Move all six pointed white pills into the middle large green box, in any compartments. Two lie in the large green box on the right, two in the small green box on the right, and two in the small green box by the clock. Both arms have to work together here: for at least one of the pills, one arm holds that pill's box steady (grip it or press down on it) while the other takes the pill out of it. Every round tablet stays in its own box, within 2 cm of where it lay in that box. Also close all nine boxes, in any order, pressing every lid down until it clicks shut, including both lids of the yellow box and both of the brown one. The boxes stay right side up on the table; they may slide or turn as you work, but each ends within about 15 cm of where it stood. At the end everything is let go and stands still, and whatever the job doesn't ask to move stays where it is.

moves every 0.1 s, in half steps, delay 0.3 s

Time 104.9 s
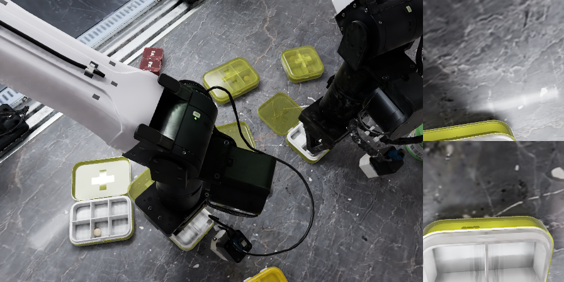C563 R487640287486599496433487427031 L544640315489599489423484438007

R489516496498500509500
R483516489494500511500 L500504502
R483514489494500511500 L497504496498500500508
R486514493496500511500 L493502493495500503508
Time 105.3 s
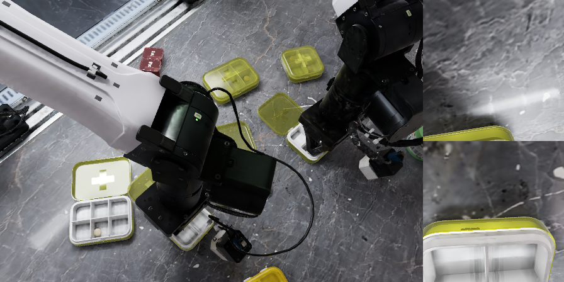C563 R487640287485599496433487427031 L545640314489599489423484438007

R485522499500500512500 L493502493
R482532502503500514500 L493502497
R484528501503500514500 L494510501501500504500
R486522501502500510500 L493518504
